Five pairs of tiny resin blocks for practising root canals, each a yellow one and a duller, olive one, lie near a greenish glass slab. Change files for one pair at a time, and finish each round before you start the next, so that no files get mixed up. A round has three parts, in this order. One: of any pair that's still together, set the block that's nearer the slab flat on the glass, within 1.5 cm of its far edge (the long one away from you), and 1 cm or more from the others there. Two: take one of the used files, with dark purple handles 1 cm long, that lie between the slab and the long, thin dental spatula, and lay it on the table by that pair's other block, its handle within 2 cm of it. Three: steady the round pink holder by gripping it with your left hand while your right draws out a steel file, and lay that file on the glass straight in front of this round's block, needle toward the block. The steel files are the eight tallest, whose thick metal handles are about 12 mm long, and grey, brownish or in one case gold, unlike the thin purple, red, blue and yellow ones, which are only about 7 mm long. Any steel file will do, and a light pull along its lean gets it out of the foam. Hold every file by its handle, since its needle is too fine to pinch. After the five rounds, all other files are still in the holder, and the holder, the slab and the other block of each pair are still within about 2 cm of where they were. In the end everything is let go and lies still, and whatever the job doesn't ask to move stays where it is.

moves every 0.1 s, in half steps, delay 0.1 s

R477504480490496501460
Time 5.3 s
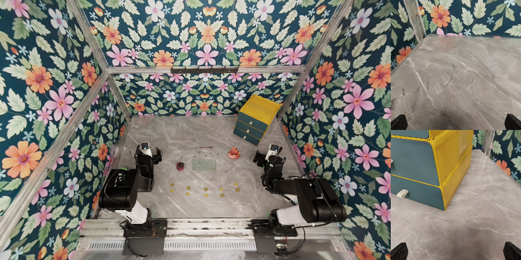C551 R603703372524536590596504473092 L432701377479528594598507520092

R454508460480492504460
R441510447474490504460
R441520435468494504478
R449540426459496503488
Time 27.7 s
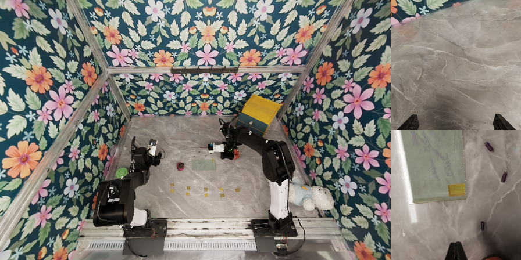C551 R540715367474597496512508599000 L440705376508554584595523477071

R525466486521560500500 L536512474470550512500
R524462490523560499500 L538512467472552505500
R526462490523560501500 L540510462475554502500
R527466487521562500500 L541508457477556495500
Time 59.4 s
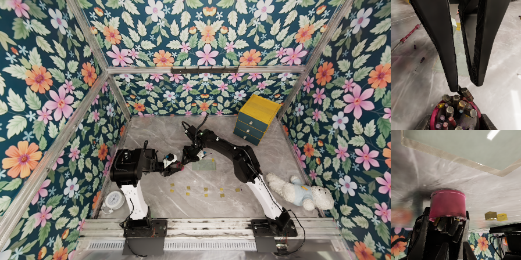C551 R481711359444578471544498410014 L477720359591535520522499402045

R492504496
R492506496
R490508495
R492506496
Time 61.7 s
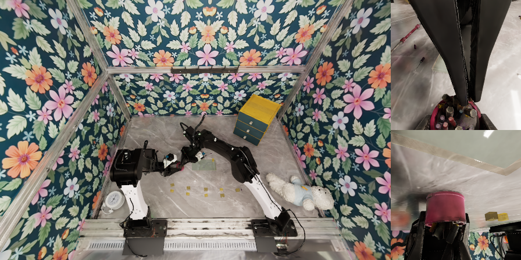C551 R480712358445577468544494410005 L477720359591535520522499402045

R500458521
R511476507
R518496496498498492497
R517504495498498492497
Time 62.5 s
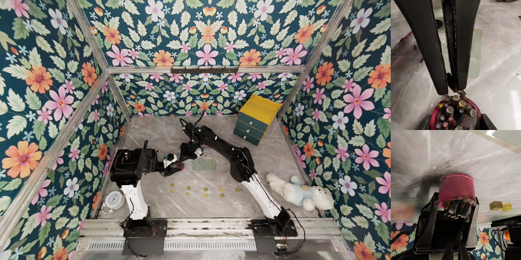C551 R478707360444576468545496411005 L477720359591535520522499402045

R506496504
R503496503
hold
hold
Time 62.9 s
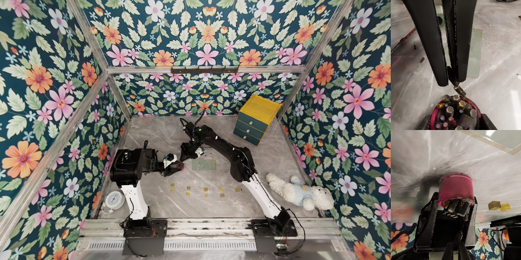C551 R479707361444577469545496411005 L477720359591535520522499402045

hold
hold
hold
R498484501 L500502500500500500526
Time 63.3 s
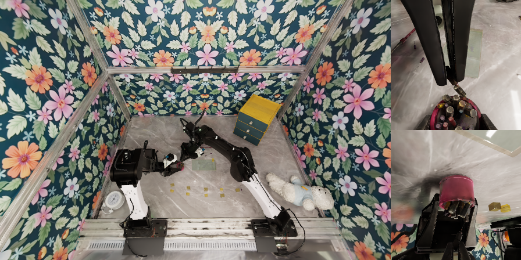C551 R479707361444577469545497411005 L477720359591535520522499402045

R500468500 L500502500500500500526
R511472496511490496497 L500502500500500500516
R524492490522480491497
R536512487525476486497 L475486495
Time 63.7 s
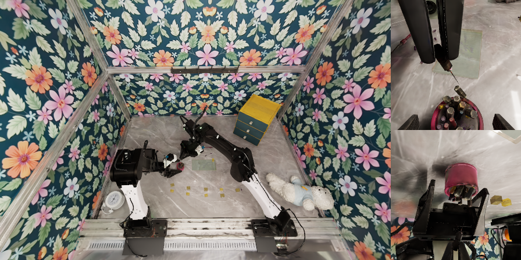C551 R480703362444578471546500411005 L478720359592535520521500402069

R536504488529474486497 L451470491
R530482497534474493497 L430454485
R531468498539470496497 L437438480492492507500
R531470498542468495497 L457432470482486510500
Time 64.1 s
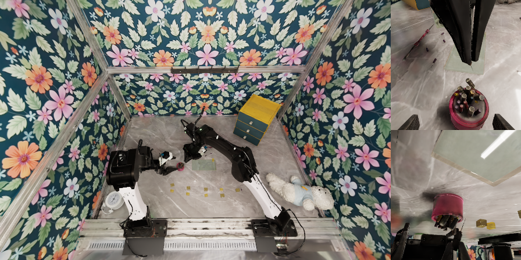C551 R486709360455585473556503417005 L470714361591535523523504403069

R521474502535474497497 L481448468480488511500
R520480502537472497497 L474476477476480516500
R521484502541468495497 L463506482467470521500
R529486499544464492497 L451516484464458526500
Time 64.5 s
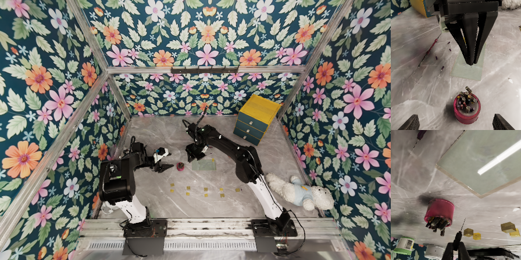C551 R492709360462590480567512426005 L466702359588539528528505404069

R530478501548462493497 L446514488465452528500
R529476505551460494497 L441510492468448525500
R530478507553460494497 L436512497469446522500
R529480512553460494497 L434512496471444522500
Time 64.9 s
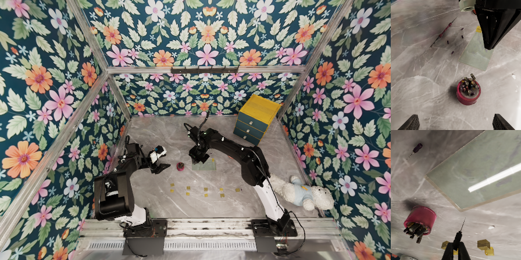C551 R499710358471595490580518442005 L460699358576551540546499411069

R527482512553460494497 L434510496474442519500
R528482514552460492497 L431510495478440517500
R526482517553462494497 L429510495481438514500
R524480517553462494497 L427512496485438511500
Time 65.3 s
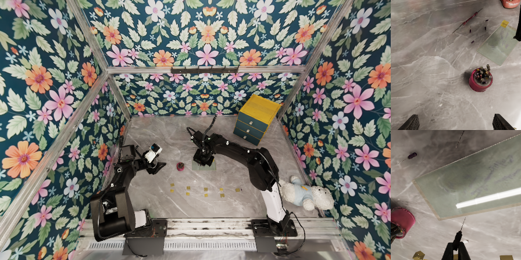C551 R507711356479598503590520462005 L453696357560560553567498426069

R524480517553462494497 L427512496486436509500
R523478520554462493497 L425512497490436507500
R521478521554460493497 L425512497494436506500
R521476521554460493497 L428512498496438506500
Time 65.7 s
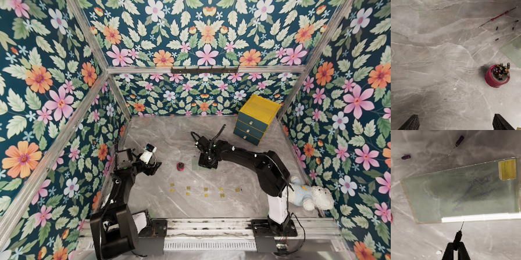C551 R515713355484597520597519486004 L445695355541563566586498448069

R518476524554462493497 L430512499496442506500
R518476524555462495497 L440510502497454505500
R518474524555462495497 L451510503497464505500
R519472526555462495497 L461514502496474506500
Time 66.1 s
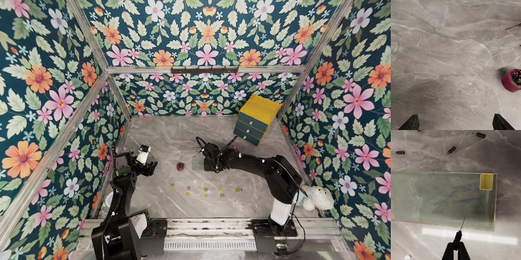C551 R521714354485593533599514505004 L440695355528564572594498465069

R517470528555462495497 L468514500496480506500
R515482529555464495497 L475514500496484506500
R513492527551466496497 L477512499497488505500
R503490528544476501497 L479514498497488505500
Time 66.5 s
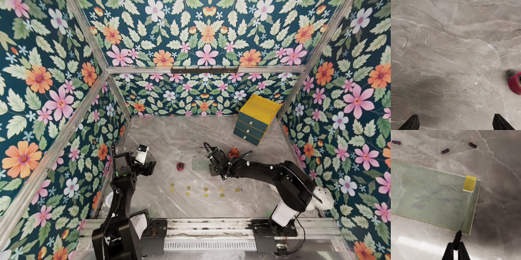C551 R528716353484587547596504526004 L438695355524564573595498470069

R487488531533484504497 L481514500497490505500
R475482533523492507497 L483510499497492503500
R476486529518498509497 L486504502499494503500
R481492521513500506497 L492502502
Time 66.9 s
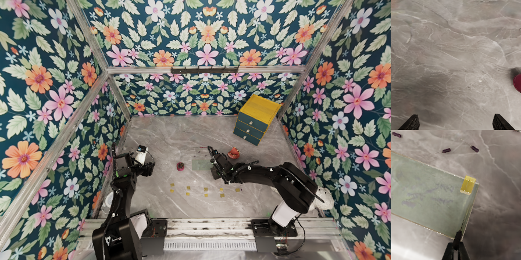C551 R529719354481582553594499535004 L436696354520566573596499473069

R487502517508500504497
R489506512505502503497
R489508512
R489506512505502503497
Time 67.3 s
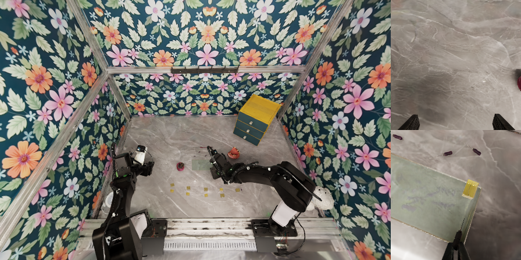C551 R528720355481582554593499536004 L435697355519566573597500475069

R488504514506502504497
R488502514506502504497
R488500514506502504497
R488496514508502504497
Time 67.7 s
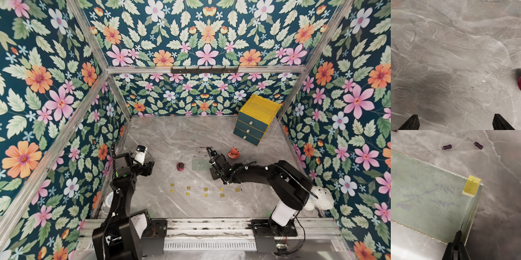C551 R528722355482583553593498536004 L435697355519566573597500475069

R488494514508502506497
R488492514508502506497
R488492514508502506497
R489492512506502504497
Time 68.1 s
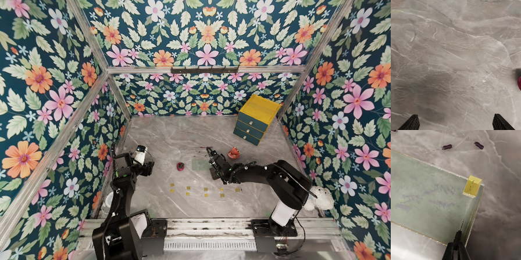C551 R528722355482583553593498536004 L435697355519566573597500475069

R489494512506502504497
R491494511506502504497
R492494509506502504497
R494494506
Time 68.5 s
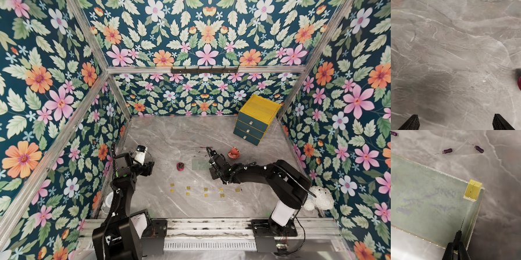C551 R528722356481582555594498535004 L435697355519566573597500475069

R497496503
hold
hold
hold
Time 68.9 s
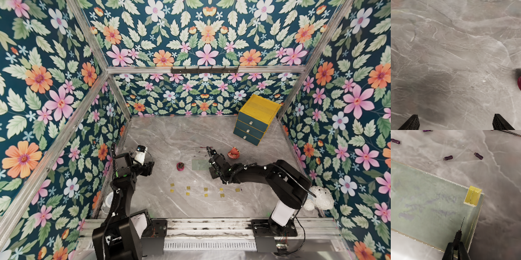C551 R527722357480580556594499535004 L435697355519566573597500475069

R501500497498500501529
R501500497498500501529
R501500497498500501520
hold
